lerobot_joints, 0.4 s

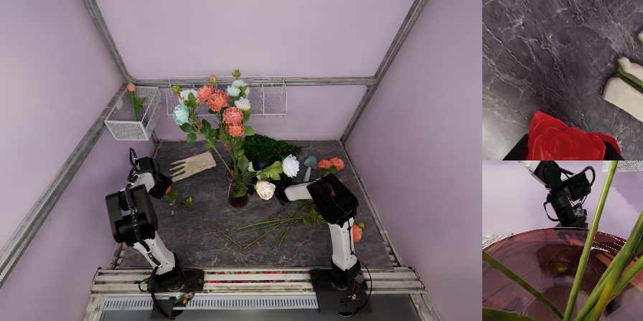R joints 31 122 62 61 -62 3, 347 73 168, -4 100 0, 100 4 -2, 67. L joints 20 103 64 -29 5 -40, 383 431 52, 39 5 -92, 80 -52 31, 49. Camera -120 59 880, 63 0 -78, -1 -100 0
{"right_j1.pos": 31.0, "right_j2.pos": 121.6, "right_j3.pos": 62.3, "right_j4.pos": 61.4, "right_j5.pos": -62.1, "right_j6.pos": 3.3, "right_grip.pos": 71, "left_j1.pos": 20.2, "left_j2.pos": 102.7, "left_j3.pos": 64.3, "left_j4.pos": -28.6, "left_j5.pos": 5.2, "left_j6.pos": -40.2, "left_grip.pos": 53}

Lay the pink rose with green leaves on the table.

{"right_j1.pos": 31.0, "right_j2.pos": 121.6, "right_j3.pos": 62.3, "right_j4.pos": 61.4, "right_j5.pos": -62.1, "right_j6.pos": 3.3, "right_grip.pos": 67, "left_j1.pos": 19.4, "left_j2.pos": 104.3, "left_j3.pos": 62.4, "left_j4.pos": -25.7, "left_j5.pos": 3.3, "left_j6.pos": -40.3, "left_grip.pos": 80}
